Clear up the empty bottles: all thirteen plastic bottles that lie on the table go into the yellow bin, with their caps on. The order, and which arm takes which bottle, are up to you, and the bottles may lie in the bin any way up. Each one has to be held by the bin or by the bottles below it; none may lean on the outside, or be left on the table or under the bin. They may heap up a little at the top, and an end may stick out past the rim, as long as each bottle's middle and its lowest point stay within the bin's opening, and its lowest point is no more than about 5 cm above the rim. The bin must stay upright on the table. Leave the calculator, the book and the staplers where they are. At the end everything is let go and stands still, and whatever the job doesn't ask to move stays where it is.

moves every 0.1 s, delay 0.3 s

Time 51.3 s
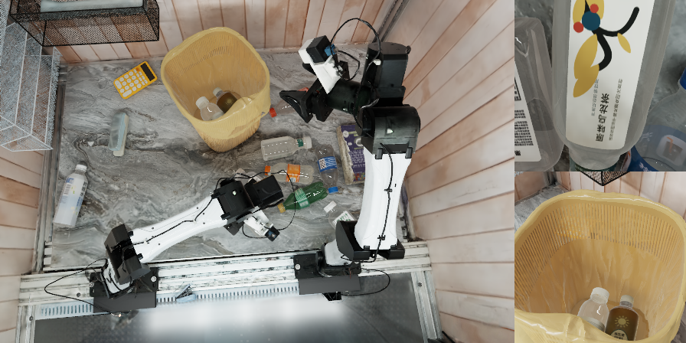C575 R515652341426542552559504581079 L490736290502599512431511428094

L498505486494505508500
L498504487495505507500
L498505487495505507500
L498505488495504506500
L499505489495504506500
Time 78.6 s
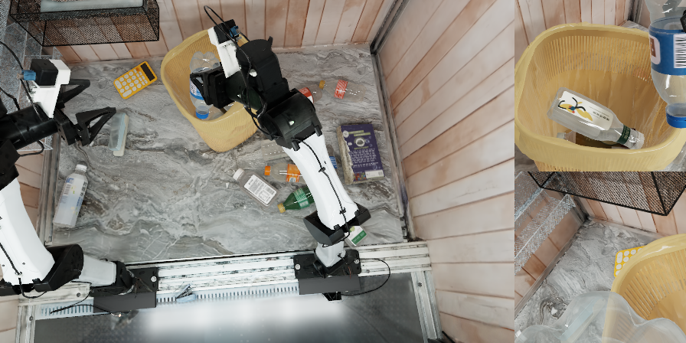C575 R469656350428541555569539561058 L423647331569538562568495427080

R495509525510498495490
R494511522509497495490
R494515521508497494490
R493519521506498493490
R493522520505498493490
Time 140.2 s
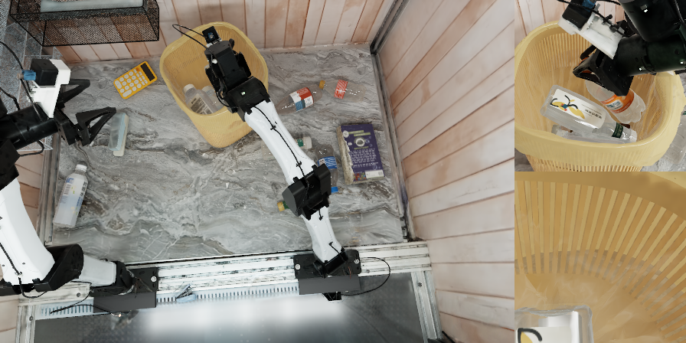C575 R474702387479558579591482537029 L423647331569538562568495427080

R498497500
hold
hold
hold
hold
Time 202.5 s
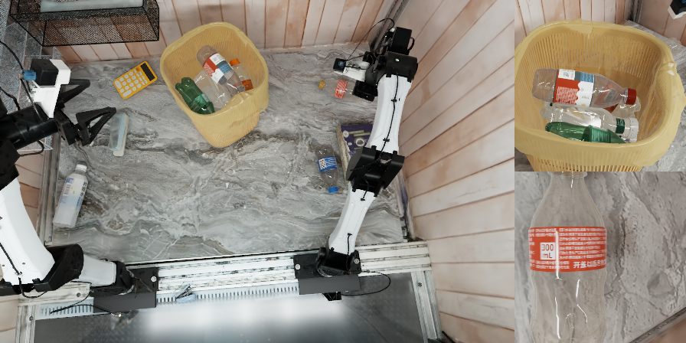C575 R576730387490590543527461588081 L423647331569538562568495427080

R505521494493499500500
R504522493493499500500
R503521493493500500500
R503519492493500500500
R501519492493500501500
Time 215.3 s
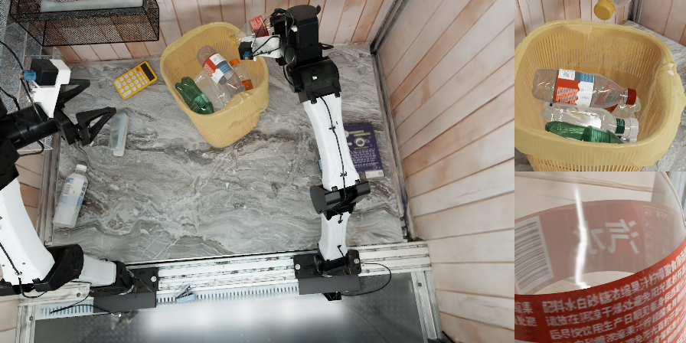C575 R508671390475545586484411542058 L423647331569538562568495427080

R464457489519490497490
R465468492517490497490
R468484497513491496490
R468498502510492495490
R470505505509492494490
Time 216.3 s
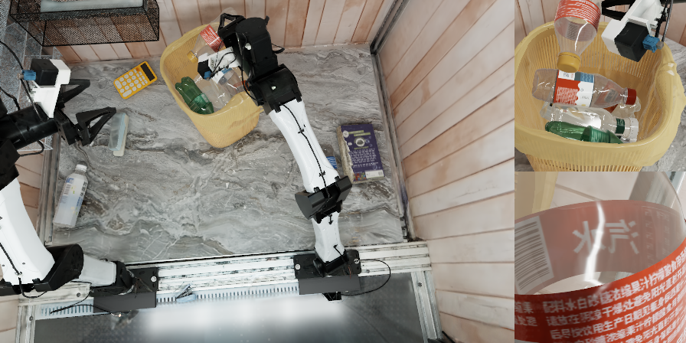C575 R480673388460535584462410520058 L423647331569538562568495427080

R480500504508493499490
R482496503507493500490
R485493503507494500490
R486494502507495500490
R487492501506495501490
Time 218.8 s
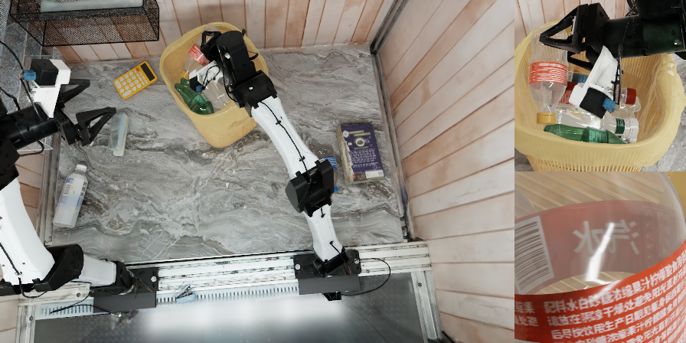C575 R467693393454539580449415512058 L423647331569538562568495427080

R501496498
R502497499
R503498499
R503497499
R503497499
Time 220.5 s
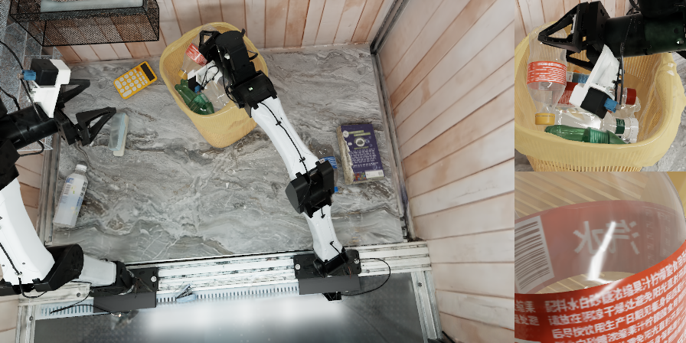C575 R466692393452537579450414510058 L423647331569538562568495427080

R501500501500501500522
R501500501500501500522
R501500501500501500518
hold
hold
hold
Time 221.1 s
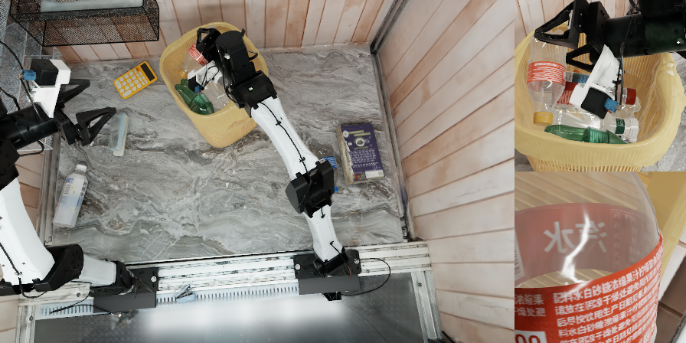C575 R466692393452538579450414511079 L423647331569538562568495427080

R508498495495504502500
R515496488491507503500
R523493481486511505500
R529488475483514507500
R532484473484516508470
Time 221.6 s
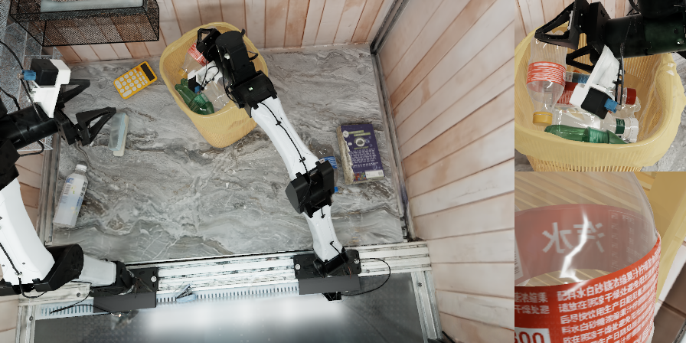C575 R467693392453540579450414514079 L423647331569538562568495427080

R533481472485516509470
R534482472486516509484
R534483472486516509500
R535486472486516510500
R536489471486516510500
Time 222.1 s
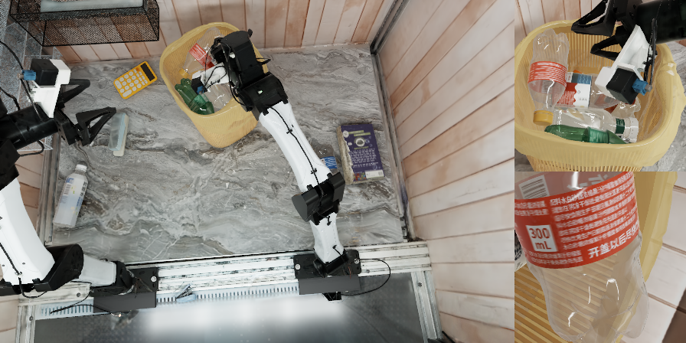C575 R477685381462550578463415537050 L423647331569538562568495427080

R537493470486517510500
R539497471485517510500
R539505471484518510500
R538513472483518510500
R537522472481519509500
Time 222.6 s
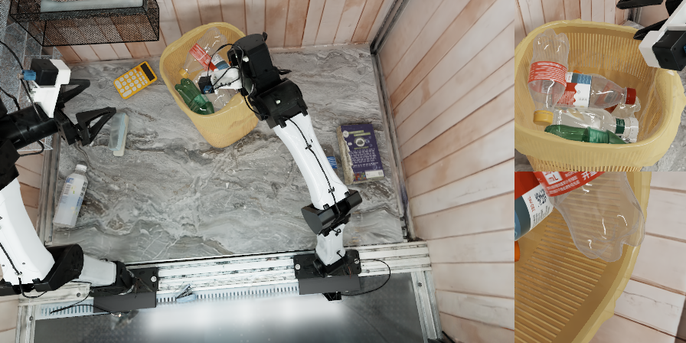C575 R487677370468555577481417552050 L423647331569538562568495427080

R536525473481519510500
R535529474482519509500
R534532474482518509500
R532533475482518509500
R530533476483518510500
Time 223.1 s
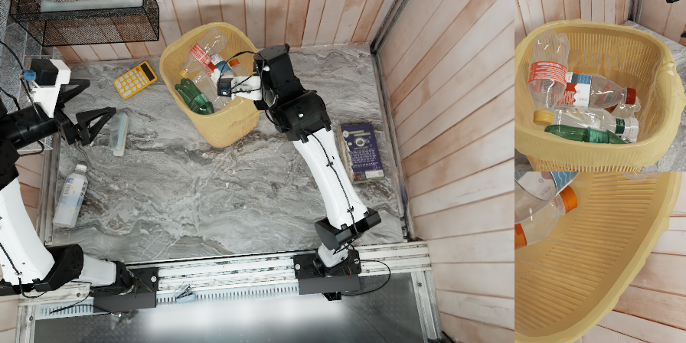C575 R500678359476565572504427568050 L423647331569538562568495427080

R529534476483518509500
R527535476483517510500
R525535476484517510500
R525535476484517510500
R524535475485517510500
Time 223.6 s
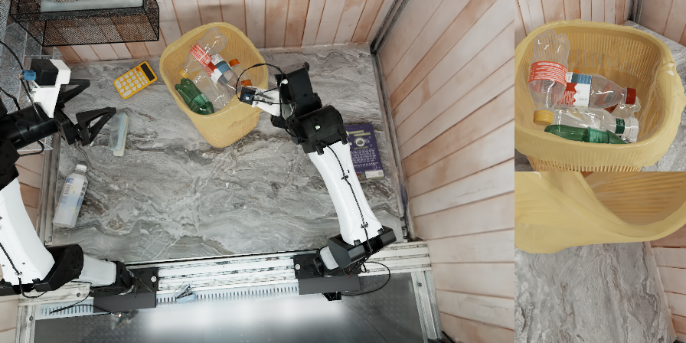C575 R514688349485576563528442576050 L423647331569538562568495427080

R524535476485518510500
R523535475486518510500
R523535476486518510500
R523535476486518510500
R523534476486518510500
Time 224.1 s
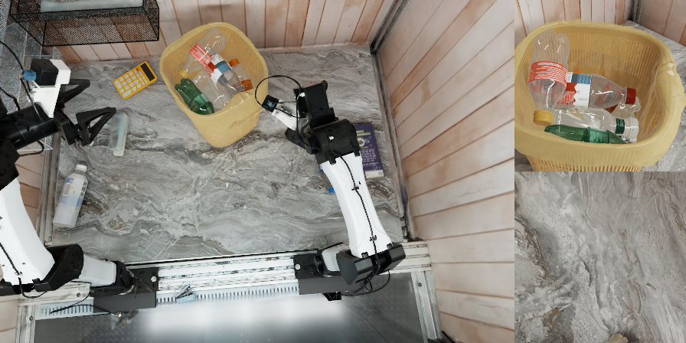C575 R525699339491584553551458575050 L423647331569538562568495427080

R522535476487518509500
R521535475487518509500
R521535475487519509500
R522533476488519509500
R522533476489520508500
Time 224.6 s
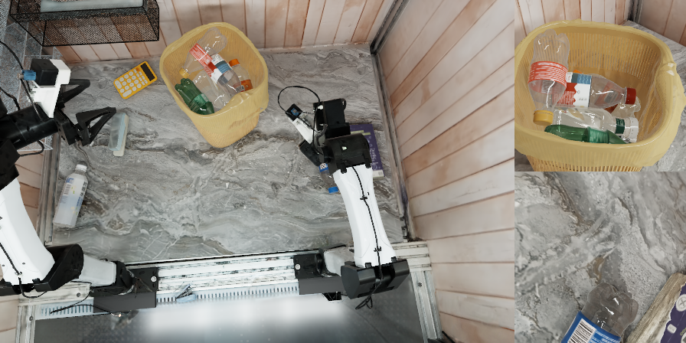C575 R536711330494590543572474565050 L423647331569538562568495427080

R521533476489519508500
R521533477490519507500
R520531478491519507500
R513523485493513506500
R510520487494511505500
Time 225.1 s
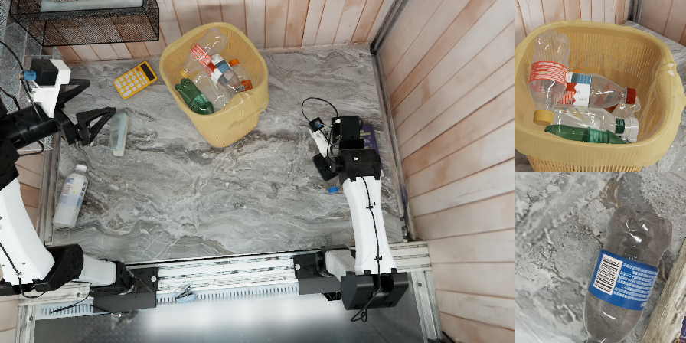C575 R546722320497595532588487546050 L423647331569538562568495427080

R508518489495509505500
R509520486494509504500
R507516489494507504500
R505514491495506503500
R504513492495505503500
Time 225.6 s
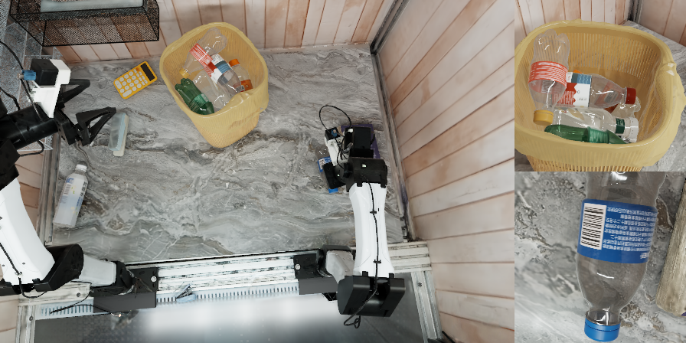C575 R553730314499596526595493529050 L423647331569538562568495427080

R503514490495504503500
R503513491495504503500
R502510493496503503500
R502510493496503503500
R502511492496503503500
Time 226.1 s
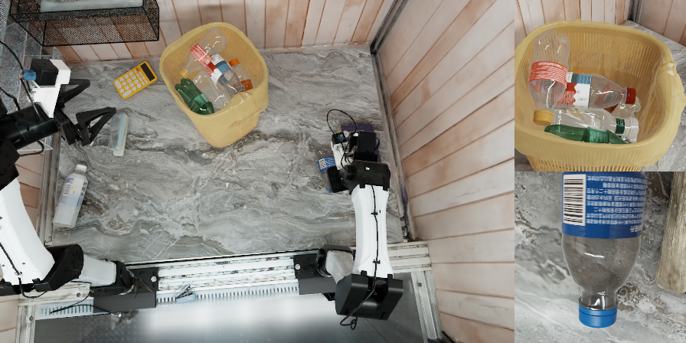C575 R556733311500597523598495522050 L423647331569538562568495427080

R501511491495502503500
R500509493496501503500
R499507495496501503500
R498507495496500503500
R498507495496500503500
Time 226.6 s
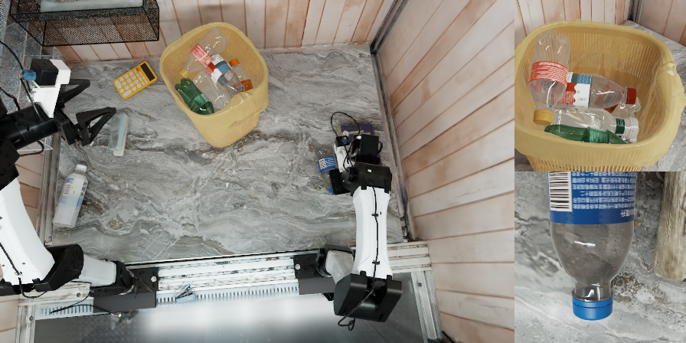C575 R557735310500598522598496518050 L423647331569538562568495427080

R498507495496500503500
R498507496496500502500
R498506496497499502500
R498505497497499501500
R499503497
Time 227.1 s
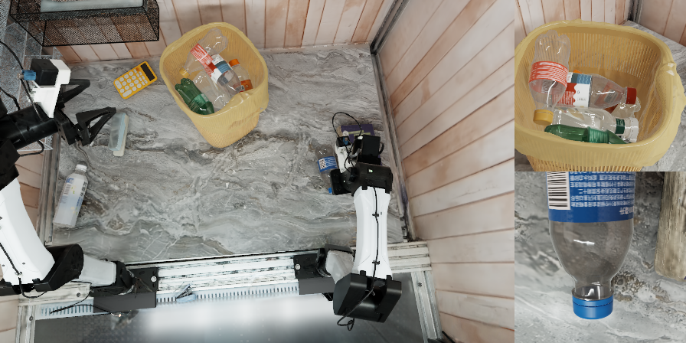C575 R557735309499598521599497517050 L423647331569538562568495427080

hold
hold
hold
hold
hold
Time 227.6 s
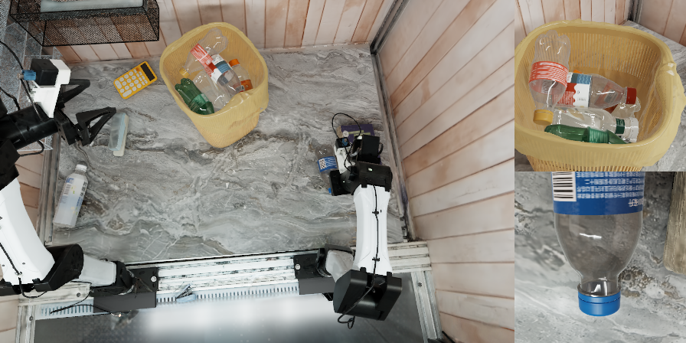C575 R557737309498598519599499517050 L423647331569538562568495427080

R501511504503500500500
R502522508505500500500
R503531514508500499500
R505530522512500498500
R505530523512500498500
R504529520509501499500
R503520517507501499500
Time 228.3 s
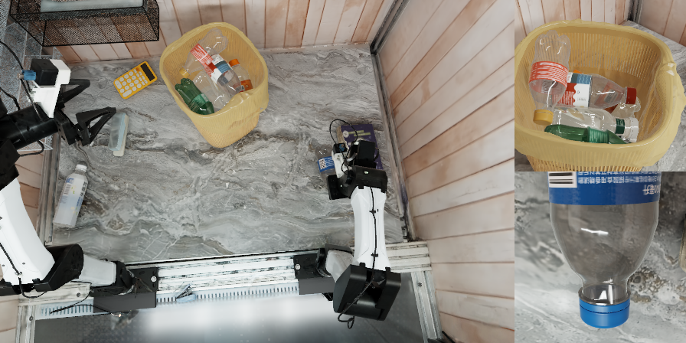C575 R557745307497598518599500517050 L423647331569538562568495427080

R502516514506501499500
R502513512505501499500
R501514508503501500500
R501511506
R501508506502501500500
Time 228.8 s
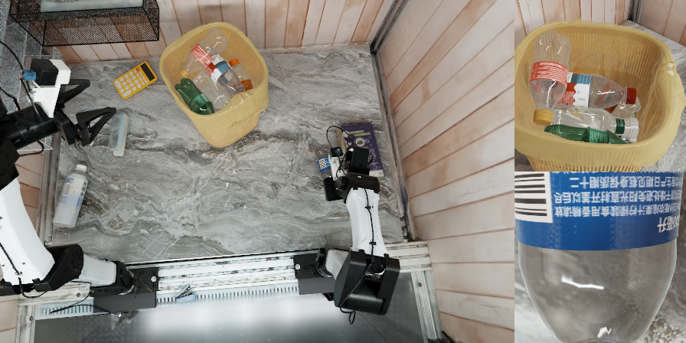C575 R557757309498598521599499517050 L423647331569538562568495427080

R500506505
R500507504501500500500
R500507503
R500506503500501500500
R500506501
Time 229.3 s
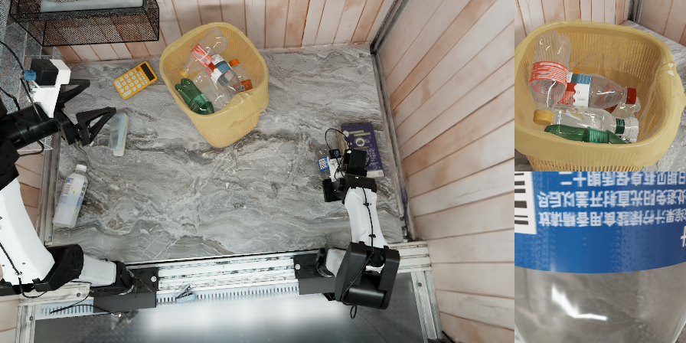C575 R557762309497598520599499517050 L423647331569538562568495427080

R500504502
R501502502501501500460
R501500505502501500460
R501499505502501500476
R501499505502501500479
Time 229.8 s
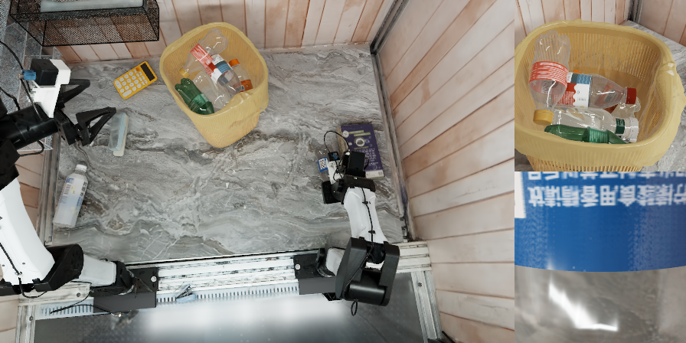C575 R557764308497598518599500517041 L423647331569538562568495427080

R501499505502501500479
R501499505502501500479
R500499504
R500499503
hold
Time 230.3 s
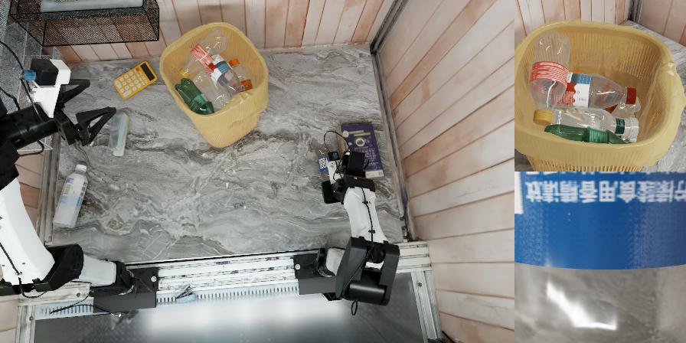C575 R557764308497598519599500517029 L423647331569538562568495427080

hold
hold
hold
R499487493497500501490
R498474486495499501490
R497459483494497501490
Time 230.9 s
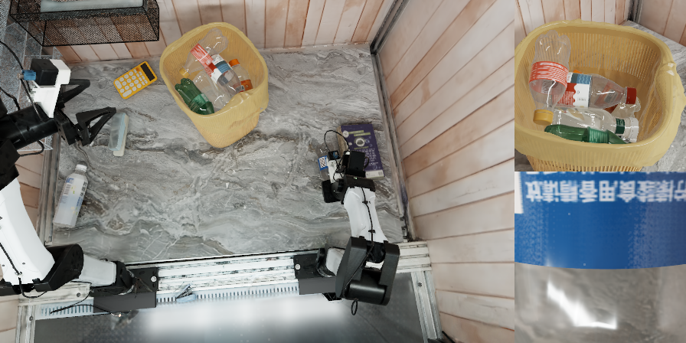C575 R557764309497598520599499517029 L423647331569538562568495427080

R495449482495495501490
R492446489499491500490
R489446496502487499490
R485446504506482498490
R482446511508479497490
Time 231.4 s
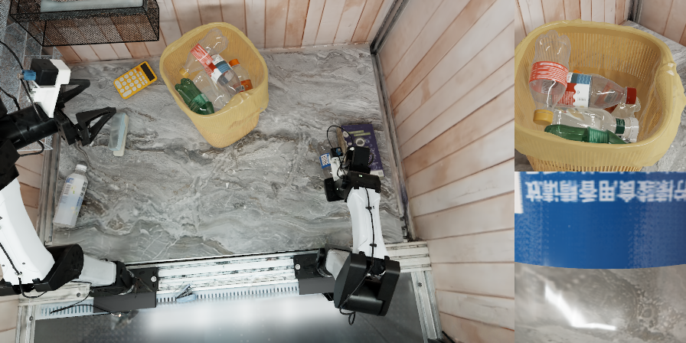C575 R557752308496598519598500517029 L423647331569538562568495427080

R480446514510478496490
R479447516512477495490
R478448517513477494490
R478448517513477493490
R479449519514478492490
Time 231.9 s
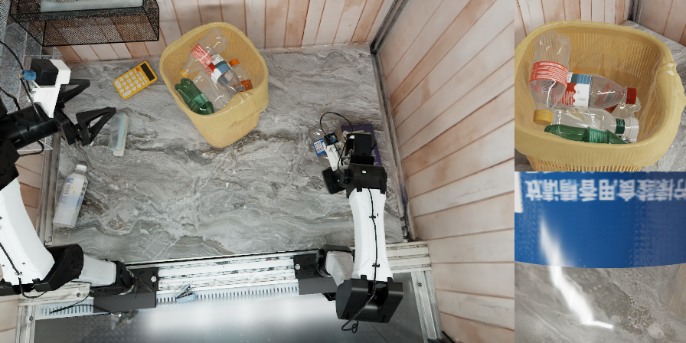C575 R551731314494595530593494536029 L423647331569538562568495427080

R480450520514478491490
R480453521514479490490
R481452522515479489490
R480452523516480488490
R480451524516481488490
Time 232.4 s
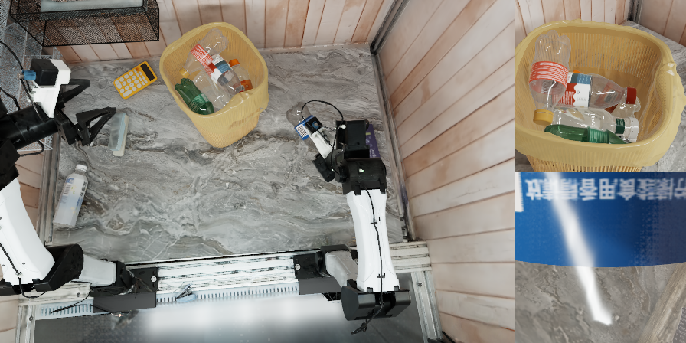C575 R541710323489588546579480558029 L423647331569538562568495427080

R479452525517481487490
R479452525518482487490
R478453525518482486490
R476451527520483487490
R475450529521484487490
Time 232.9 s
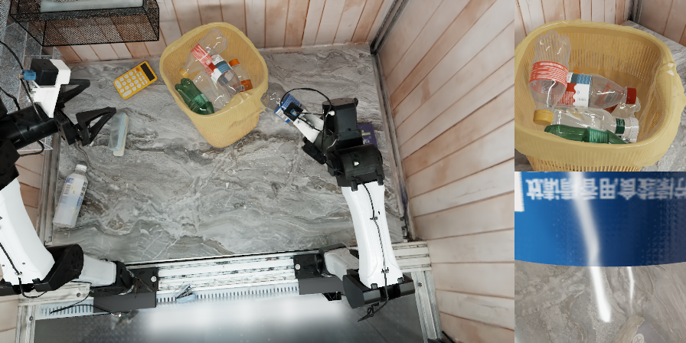C575 R531692332484579559559460570029 L423647331569538562568495427080

R474450530522484487490
R474449531523485487490
R473448531524485487490
R472448531525485488490
R470448531525486488490
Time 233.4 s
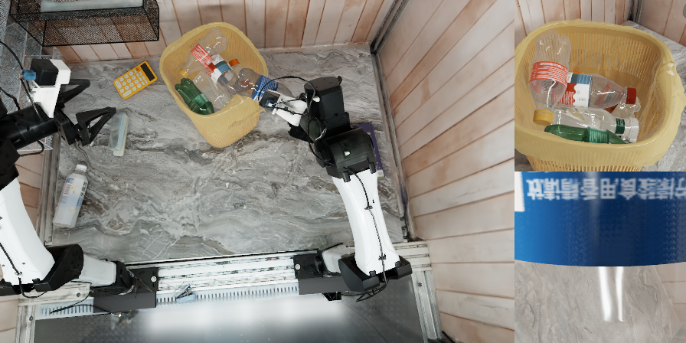C575 R519676342478568570537439570029 L423647331569538562568495427080

R470452531524487489490
R470456530524487489490
R471463529523488489490
R470467528522488489490
R468474529520487488490
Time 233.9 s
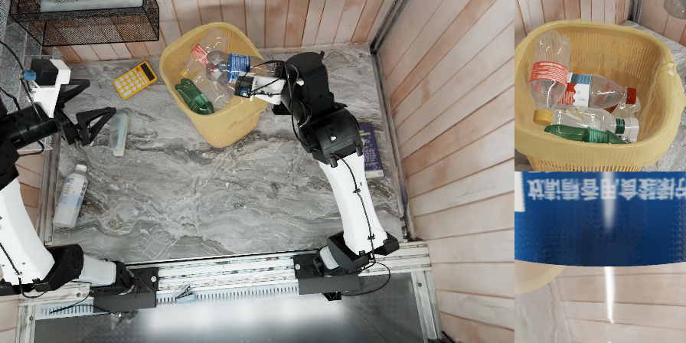C575 R506660353469552580515420558029 L423647331569538562568495427080

R467481530519487488490
R468496528515486486490
R469507525511486485490
R474515521508486485490
R478520517506487484490
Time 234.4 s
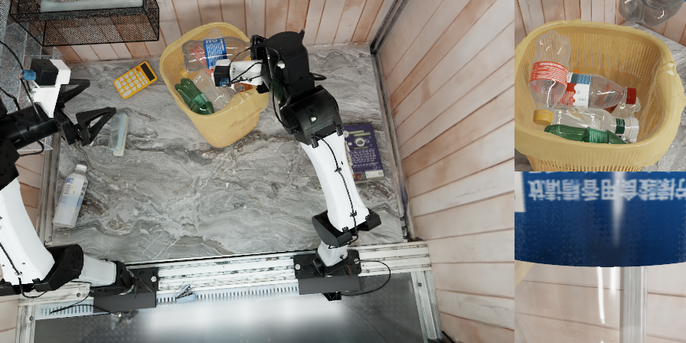C575 R495655364463542583495410543029 L423647331569538562568495427080

R484525513503487484490
R486530513502487483490
R488535512500487483490
R491537510499488483490
R495526506499491487490
